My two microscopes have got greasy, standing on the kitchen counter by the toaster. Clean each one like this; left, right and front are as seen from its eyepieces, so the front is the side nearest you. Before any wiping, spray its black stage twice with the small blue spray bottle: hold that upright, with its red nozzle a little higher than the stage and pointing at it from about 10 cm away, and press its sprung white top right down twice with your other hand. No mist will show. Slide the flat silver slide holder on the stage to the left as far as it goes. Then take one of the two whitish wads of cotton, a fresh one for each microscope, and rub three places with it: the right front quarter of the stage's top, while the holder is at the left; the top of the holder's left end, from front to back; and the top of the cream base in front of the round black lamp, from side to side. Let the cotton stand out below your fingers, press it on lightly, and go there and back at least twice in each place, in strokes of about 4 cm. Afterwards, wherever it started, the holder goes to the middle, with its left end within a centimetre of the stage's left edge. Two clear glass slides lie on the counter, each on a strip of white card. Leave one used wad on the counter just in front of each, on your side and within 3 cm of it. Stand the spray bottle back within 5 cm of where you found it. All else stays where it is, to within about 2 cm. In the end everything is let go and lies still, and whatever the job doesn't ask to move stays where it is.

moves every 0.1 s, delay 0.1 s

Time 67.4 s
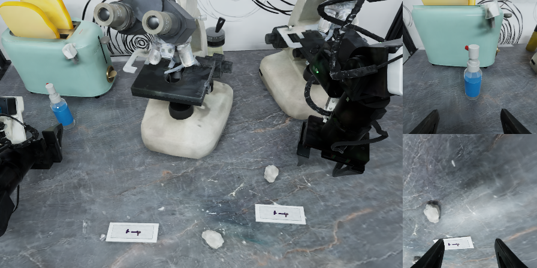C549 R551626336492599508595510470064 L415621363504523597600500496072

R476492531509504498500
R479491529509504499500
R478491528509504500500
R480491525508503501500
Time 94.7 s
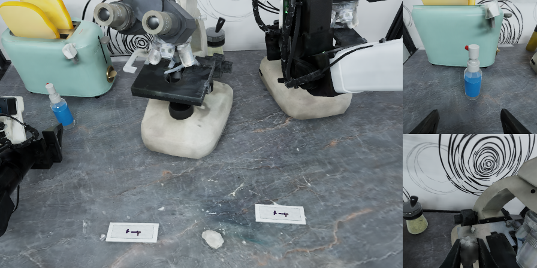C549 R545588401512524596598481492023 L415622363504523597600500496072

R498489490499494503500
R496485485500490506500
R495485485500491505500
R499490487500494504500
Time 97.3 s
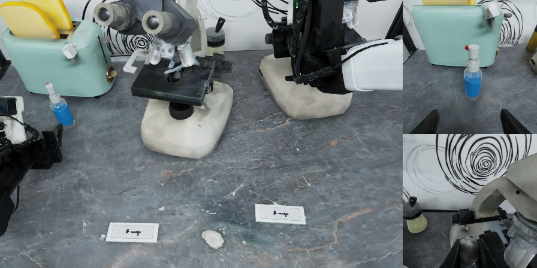C549 R548588400511525596598483493023 L415622363504523597600500496072

R503515505500502498500
R502511505501502498500
R499511504500502498500
R496510503500502498500
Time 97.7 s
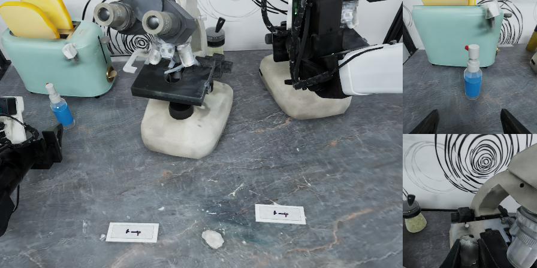C549 R548589400511524596598483493023 L415622363504523597600500496072

R496510503499502498500
R495510503499502498500
R491510503
R491510503
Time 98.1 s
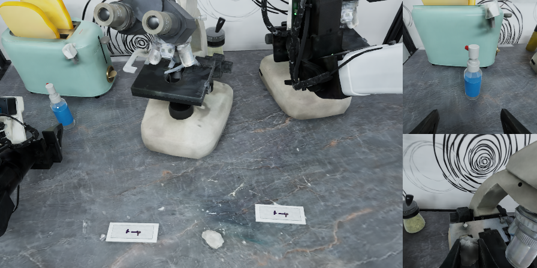C549 R548589400513524596598482491023 L415622363504523597600500496072

R492510503
R493510503
R494510503
R495510504
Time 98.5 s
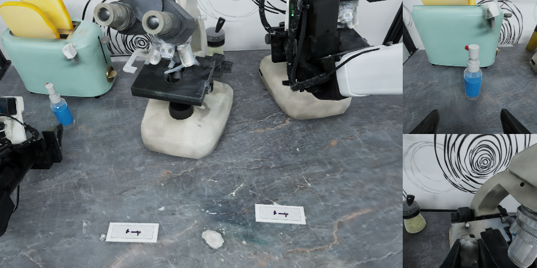C549 R547589400513524596598482491023 L415622363504523597600500496072

R495509503
R495508502
R494507501
R494506500498498499500
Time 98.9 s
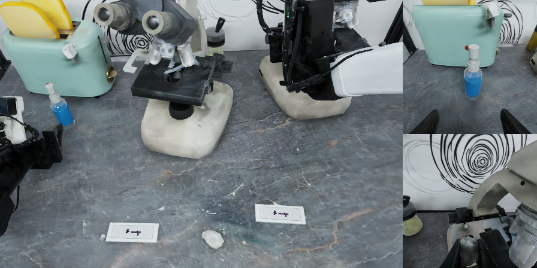C549 R548589400517523596597481488023 L415622363504523597600500496072

R494506500498498499500
R495506499498497499500
R495506499498497499500
R495506499498497500500
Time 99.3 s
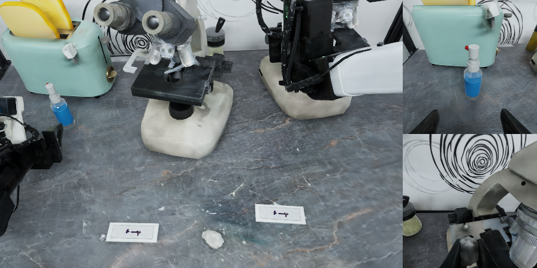C549 R548590401517523596597481487023 L415622363504523597600500496072

R495506499498497500500
R495506499498497500500
R496506499
R496506499
R498506499
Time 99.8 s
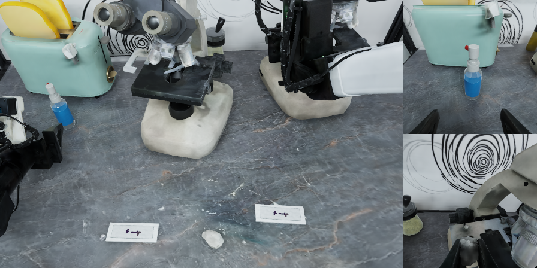C549 R547590401516523596597481488023 L415622363504523597600500496072

R499505499
R499505499
R499505499
R499505499
R499505499
R499505499
R499505499
R499505499
R500505499
R500505499
R496504499
R493504498
R493504498
R493504498
R494494498
R495484498
R493481492499493503500
R492478485501487506500
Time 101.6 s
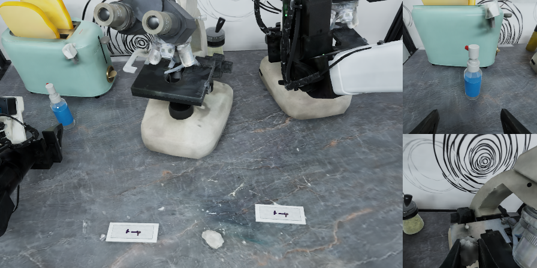C549 R546589401515525596597480490023 L415622363504523597600500496072

R492478486502488506500
R493481490502492505500
R502482495503499502500
R512480499505505501500
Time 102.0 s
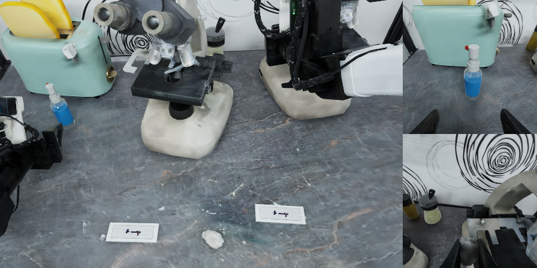C549 R540591396497530595598485508023 L415622363504523597600500496072

R520468504509509502500
R523461506512511502500
R521461506512511502500
R519462506512510502500
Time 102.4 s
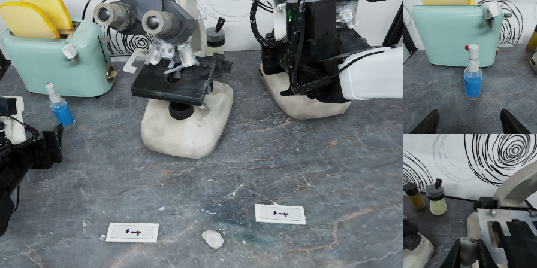C549 R539594395495534594598485511023 L415622363504523597600500496072

R517464505511509502500
R513470505509507502500
R508481503506505501500
R504493502503503500500
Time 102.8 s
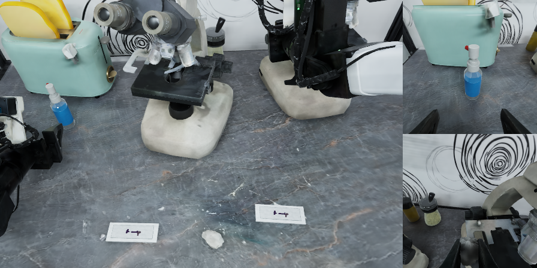C549 R543584397501525597599486503023 L415622363504523597600500496072

R501502500
R499505500
R498506500
R498506500
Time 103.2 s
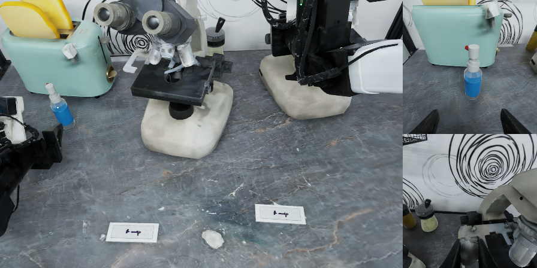C549 R544583397503523597599486500023 L415622363504523597600500496072

R498506500
R498506500
R498506500
R498506500
R498506500
R498506500
R499510500
R500513500
R501516500
R500515500
R500515501
R501513501
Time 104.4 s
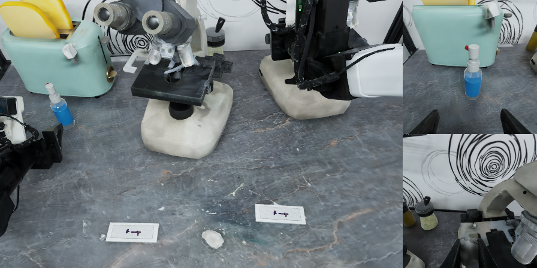C549 R544585397503524597599486501023 L415622363504523597600500496072

R501514501
R502514501
R502512501
R502508501
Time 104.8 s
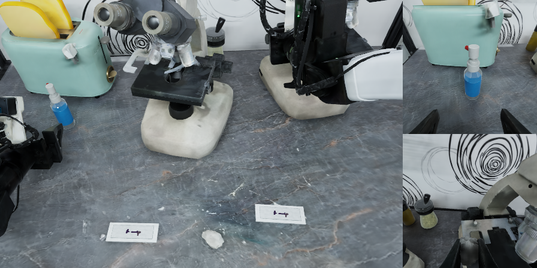C549 R544588397502524597599486501023 L415622363504523597600500496072

R502506500
R502506500
R502507500
R502506500
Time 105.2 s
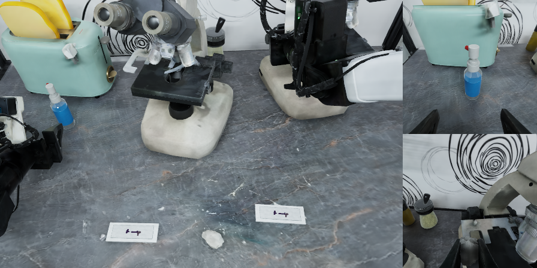C549 R544588397502523597599486501023 L415622363504523597600500496072

R501505501
R500505500
R500505500
R500505499
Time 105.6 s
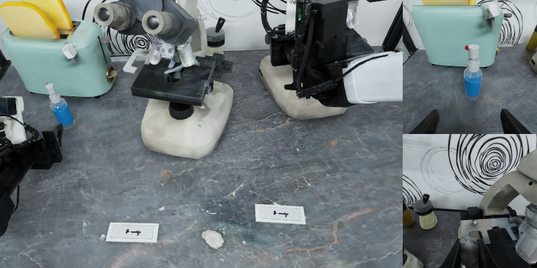C549 R544588397502523597599487501023 L415622363504523597600500496072

R500505499
R500504499
R500504499
R500504499
R500504499
R500504499
R499505507
R498507514
R498506514
R498507515
R498507514497500499500
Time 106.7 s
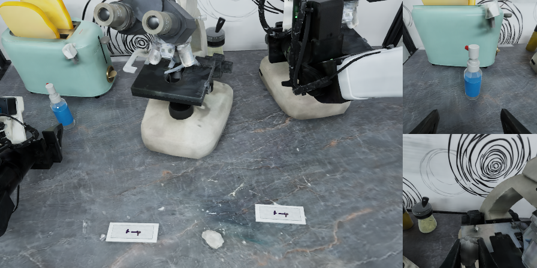C549 R543588400502521598599487501023 L415622363504523597600500496072

R498507515497500499500
R498507511496499499500
R499507508496499499500
R498508508496499499500
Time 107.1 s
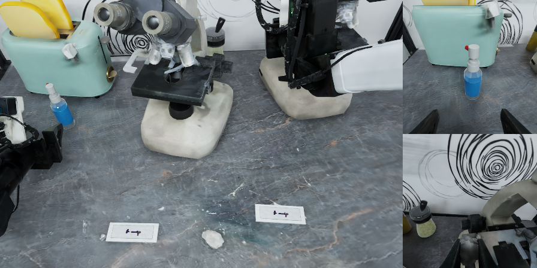C549 R543588404502521598599486500023 L415622363504523597600500496072

R498507510496500500500
R498508511496500500500
R498508511496499500500
R499508507497499499500
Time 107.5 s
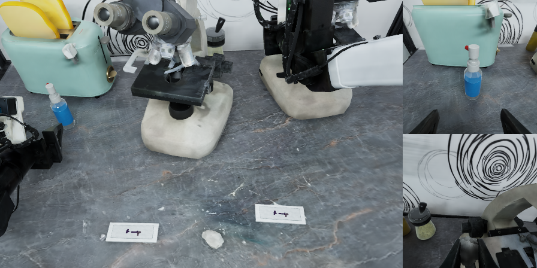C549 R542588407503521598599486500023 L415622363504523597600500496072

R499508504497499499500
R499508502496500499500
R499507502497500500500
R499507502497500500500
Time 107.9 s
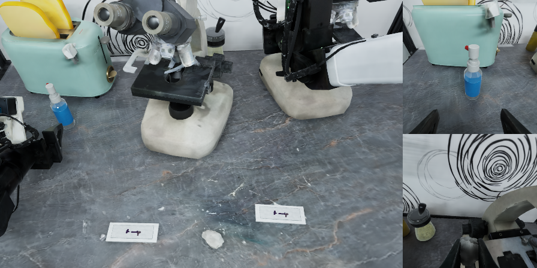C549 R542588408502522598599486501023 L415622363504523597600500496072

R500507502497500500500
R500507501497500500500
R500507500
R500507500
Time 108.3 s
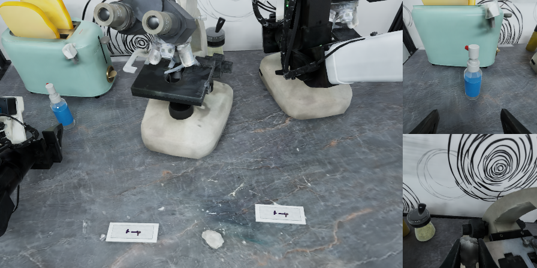C549 R542589408502522597599486501023 L415622363504523597600500496072

R500507500
R500506499
R500506499
R500506499
R500506499
R500506499
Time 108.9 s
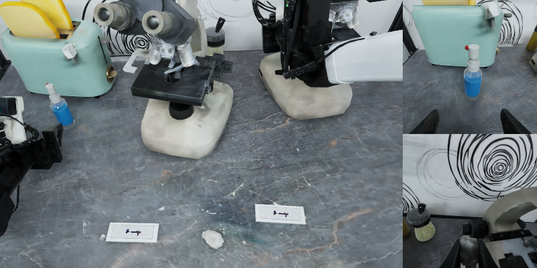C549 R542589408503522597599486501023 L415622363504523597600500496072

R500505499
R500505499
R500505499
R500505499
R500505499
R500505499
R500504499
R500504499
R500504499
R500504499
R500504499
R500504499
R500504499
R500504499
R500503499
R500503499
R501503492
R502502484
R504502477
R505502471497500498500
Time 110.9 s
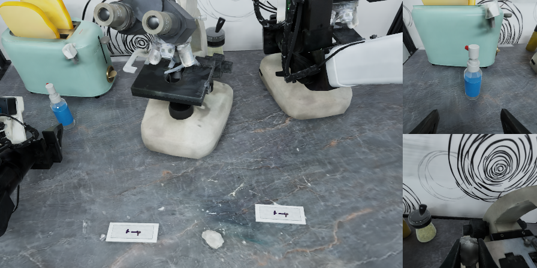C549 R542589408501520598599488502023 L415622363504523597600500496072

R508501466496502497500
R509501463495503497500
R508502471494504496500
R505504486495504497500
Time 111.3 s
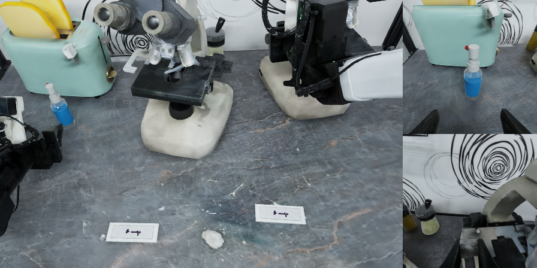C549 R543588400498520598599489504023 L415622363504523597600500496072

R502504500496504497500
R501503508497503497500
R500503515497503497500
R499503520497503498500
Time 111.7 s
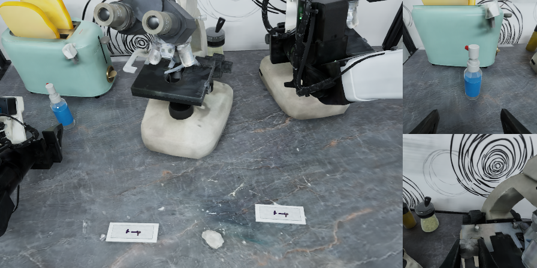C549 R543588401500521598599488503023 L415622363504523597600500496072

R498504521497502498500
R498504521497502498500
R499504514498502498500
R501504507498502498500
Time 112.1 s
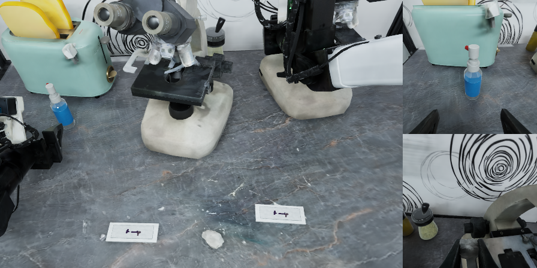C549 R541588407500521598599488502023 L415622363504523597600500496072

R504505494498502498500
R505504486498502498500
R506504479498502498500
R507504473497502498500
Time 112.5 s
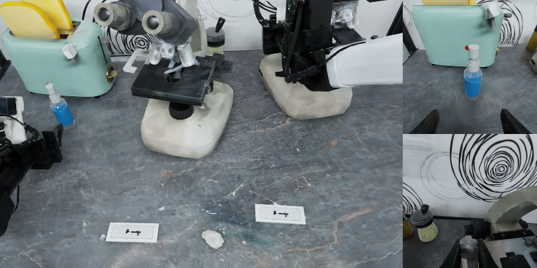C549 R542588406500520598599488502023 L415622363504523597600500496072

R508504472496502497500
R508505472496502497500
R505504479496502497500
R503504486496502498500
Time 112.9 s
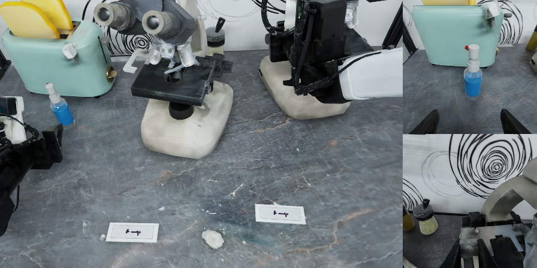C549 R544588400500520598599488502023 L415622363504523597600500496072

R501504499496502498500
R499503507496502498500
R498503515497502498500
R497503520498502498500
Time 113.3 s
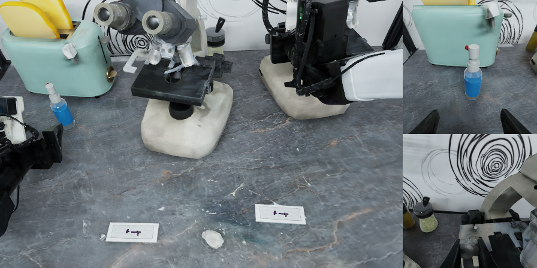C549 R544588401501521598599488502023 L415622363504523597600500496072

R498504521498502498500
R497504521497501498500
R498504514497501498500
R500504507497501498500
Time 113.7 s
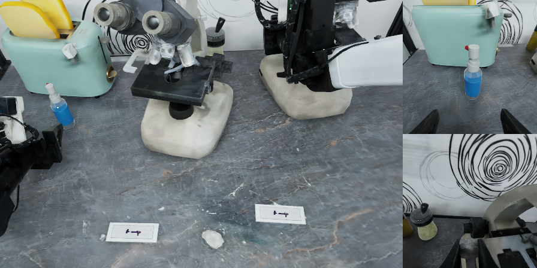C549 R542588408501521598599488502023 L415622363504523597600500496072

R503505494497501498500
R504503486
R505503478
R506504473497501498500
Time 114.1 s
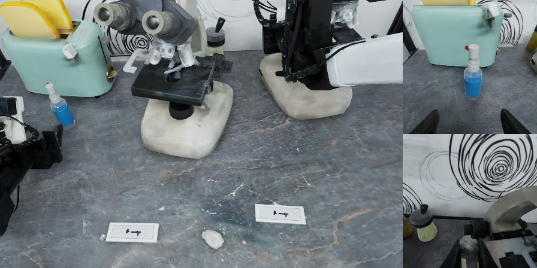C549 R542588406501521598599488502023 L415622363504523597600500496072

R507504471497501498500
R507504473497502498500
R505504480497502498500
R503504487496502498500
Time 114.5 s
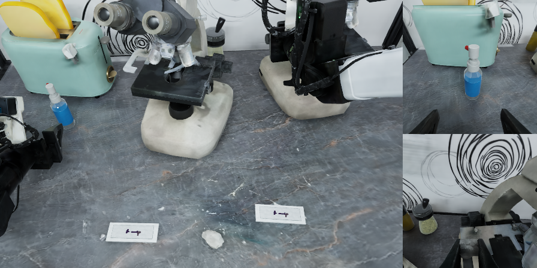C549 R544588400501520598599488502023 L415622363504523597600500496072

R501504492497502498500
R501491492497502498500
R501478492497502498500
R501478492497502498500
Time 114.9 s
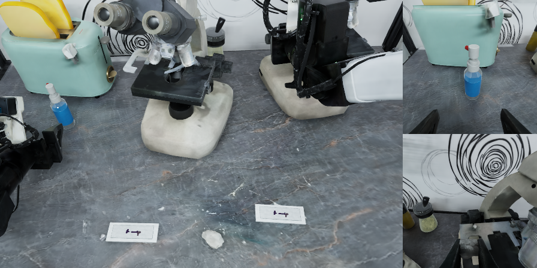C549 R544588399501522598599488502023 L415622363504523597600500496072

R501479493
R500479495
R500479496503501500500
R500478496503501500500
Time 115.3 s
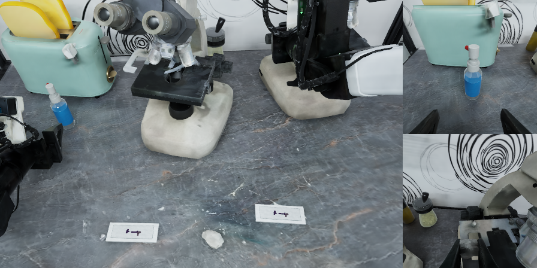C549 R545588398501526596599486503023 L415622363504523597600500496072

R500478496503502500500
R500479497504502500500
R500481499505501500500
R500481501506501501500
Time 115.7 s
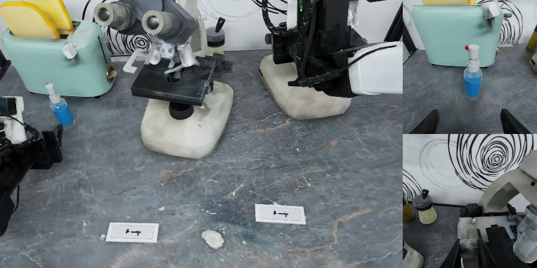C549 R545588397502529596599485503023 L415622363504523597600500496072

R500481502506501501500
R500481502506501501500
R500481502506500501500
R500482503506500502500
